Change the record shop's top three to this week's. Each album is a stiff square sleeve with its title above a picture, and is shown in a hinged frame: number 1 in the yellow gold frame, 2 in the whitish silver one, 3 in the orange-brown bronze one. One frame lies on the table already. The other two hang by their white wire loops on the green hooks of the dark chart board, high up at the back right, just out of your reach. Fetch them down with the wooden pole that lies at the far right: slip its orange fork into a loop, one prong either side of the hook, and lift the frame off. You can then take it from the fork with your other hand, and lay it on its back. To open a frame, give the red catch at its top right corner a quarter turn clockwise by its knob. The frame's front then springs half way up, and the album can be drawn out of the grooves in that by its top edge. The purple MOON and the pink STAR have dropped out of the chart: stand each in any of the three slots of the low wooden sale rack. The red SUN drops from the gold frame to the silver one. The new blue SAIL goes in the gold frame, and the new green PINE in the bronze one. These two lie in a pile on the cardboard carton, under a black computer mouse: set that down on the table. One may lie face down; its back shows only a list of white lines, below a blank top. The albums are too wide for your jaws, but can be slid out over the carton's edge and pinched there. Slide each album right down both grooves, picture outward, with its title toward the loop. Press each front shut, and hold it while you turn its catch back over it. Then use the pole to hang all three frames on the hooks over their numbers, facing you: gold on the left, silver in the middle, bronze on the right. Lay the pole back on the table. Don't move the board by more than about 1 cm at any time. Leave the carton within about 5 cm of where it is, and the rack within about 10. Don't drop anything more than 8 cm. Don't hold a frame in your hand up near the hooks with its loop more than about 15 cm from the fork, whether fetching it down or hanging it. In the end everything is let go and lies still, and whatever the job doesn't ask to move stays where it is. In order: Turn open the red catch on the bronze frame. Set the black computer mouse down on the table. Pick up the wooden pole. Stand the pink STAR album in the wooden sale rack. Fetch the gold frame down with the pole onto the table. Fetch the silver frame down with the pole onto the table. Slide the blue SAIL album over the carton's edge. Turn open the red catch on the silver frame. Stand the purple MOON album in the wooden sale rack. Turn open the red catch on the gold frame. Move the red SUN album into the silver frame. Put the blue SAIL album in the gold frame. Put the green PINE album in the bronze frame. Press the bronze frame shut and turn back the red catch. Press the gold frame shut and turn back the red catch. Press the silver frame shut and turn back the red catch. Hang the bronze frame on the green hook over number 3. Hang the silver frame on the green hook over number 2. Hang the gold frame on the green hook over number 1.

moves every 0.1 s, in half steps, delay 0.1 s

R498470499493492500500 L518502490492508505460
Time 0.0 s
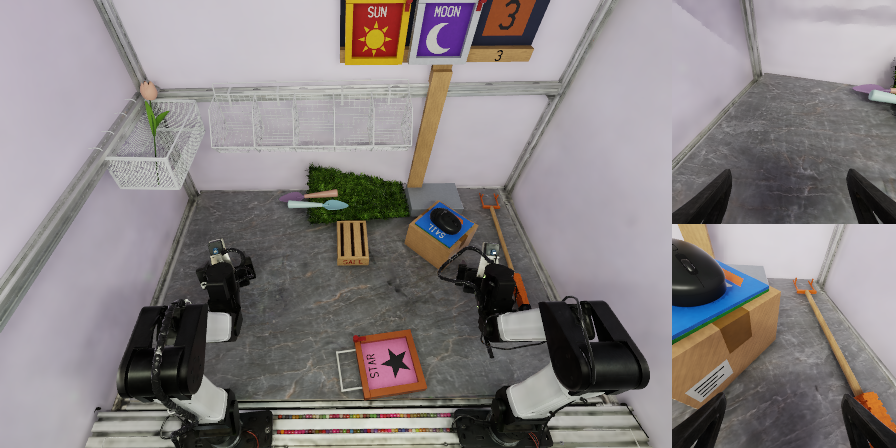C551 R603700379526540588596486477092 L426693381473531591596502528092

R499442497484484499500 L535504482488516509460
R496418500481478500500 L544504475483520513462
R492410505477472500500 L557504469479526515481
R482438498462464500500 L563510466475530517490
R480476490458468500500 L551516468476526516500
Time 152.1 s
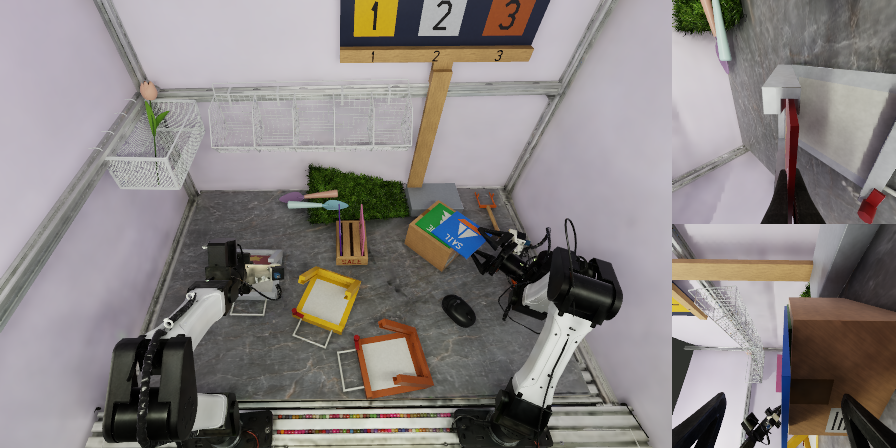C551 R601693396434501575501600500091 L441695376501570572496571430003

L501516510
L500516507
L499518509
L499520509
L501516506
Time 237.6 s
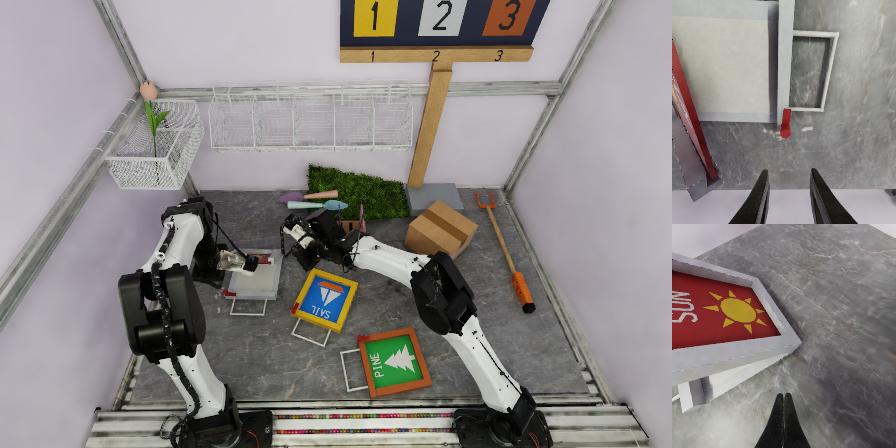C551 R469703392434567534552509585000 L425695362499600497496497400031

R429414512533470530500 L503492511506510499500
R431412509529472530500 L503492511506506499500
R430412511528474531500 L503492511506502499500
R437410503523478531500 L503492511
R443412497520480532500 L504492509
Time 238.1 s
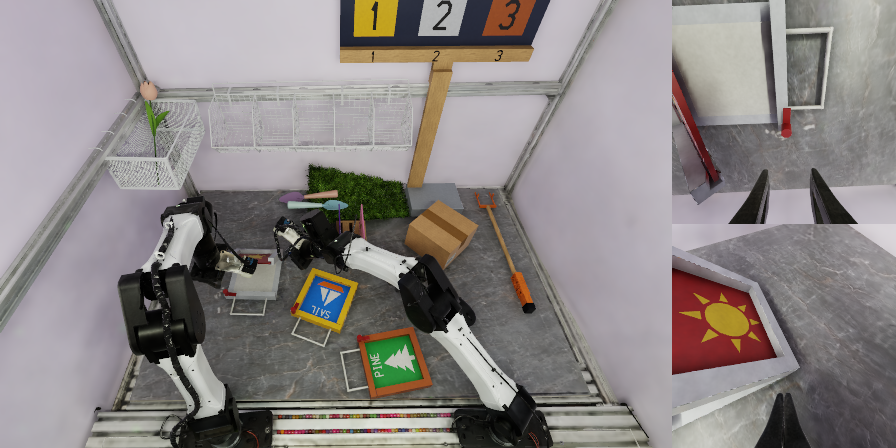C551 R464708396432564534545500589000 L425694363499600498491498400031

R444408496519480530500 L503494507
R443408500519482530500 L502496504
R444412499519482530500
R444412499516482531500
R444412499516482531500
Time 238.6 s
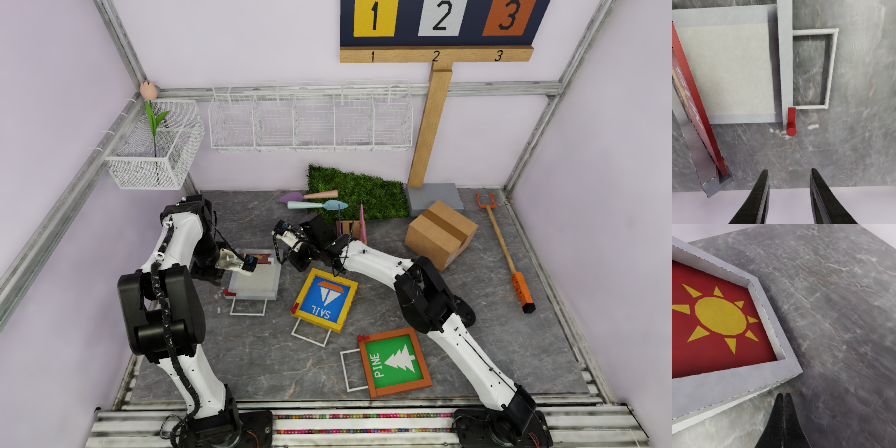C551 R462711396431564534544499590000 L425694364499600499491499400031

R446406500516482531500
R448402496516482531500
R448396496518482532500
R450392497518482532500
R451394496518482532500
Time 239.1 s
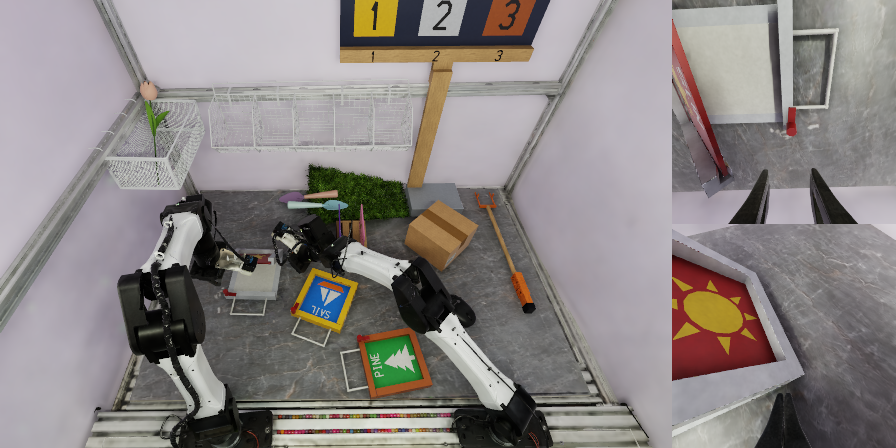C551 R462713396431564534544499590000 L425694364499600499491499400031

R451396496516482531500
R455402496515484528500
R464412497513488525500
R475434494510490518500
R486454496505494510500
